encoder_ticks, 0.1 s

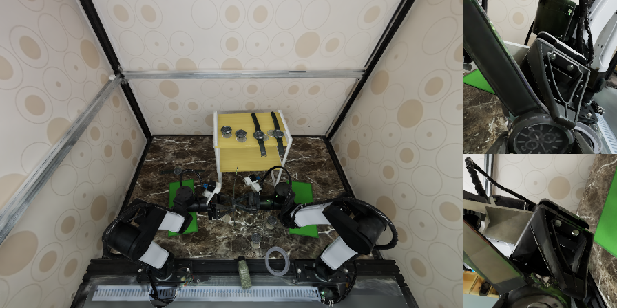R joints 41 94 28 65 -51 75, 203 34 187, -1 100 -2, 23 -1 -97, 44. L joints -24 88 15 73 66 -17, 202 47 178, 1 -100 1, -96 -1 29, 47. Camera -119 53 876, 64 0 -77, 0 -100 1
2512,3114,2362,2787,1471,2897,44,1776,3044,2222,2879,2796,1857,47

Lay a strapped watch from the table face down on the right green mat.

2512,3114,2362,2787,1471,2897,38,1776,3044,2222,2879,2796,1857,43
